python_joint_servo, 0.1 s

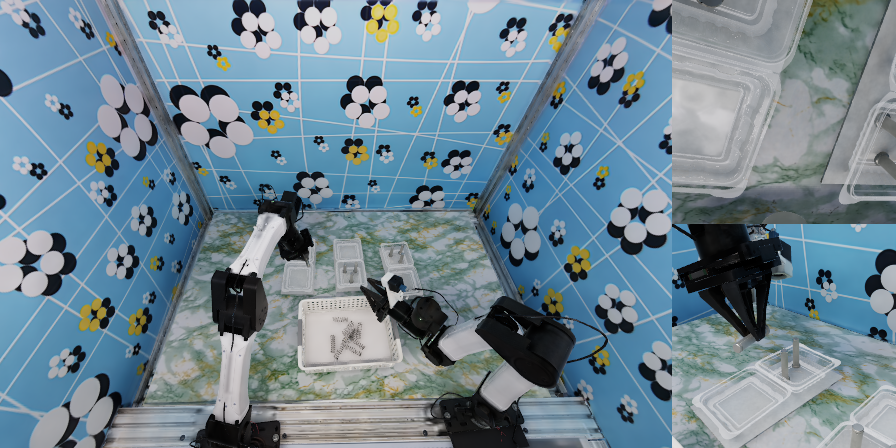R joints 38 96 18 78 -4 2, 308 -53 165, 75 67 0, 67 -75 -3, 30. L joints -17 132 128 -77 15 -31, 448 124 134, 6 -29 -96, 21 -93 29, 11. Camera -74 84 878, 66 -7 -75, -10 -99 1
right.servo_j([0.664, 1.669, 0.312, 1.359, -0.069, 0.032])
right.gripper.move(0.030)
left.servo_j([-0.298, 2.300, 2.240, -1.346, 0.266, -0.545])
left.gripper.move(0.011)

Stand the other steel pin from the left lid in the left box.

right.gripper.move(0.031)
left.servo_j([-0.297, 2.358, 2.371, -1.490, 0.442, -0.722])
left.gripper.move(0.000)
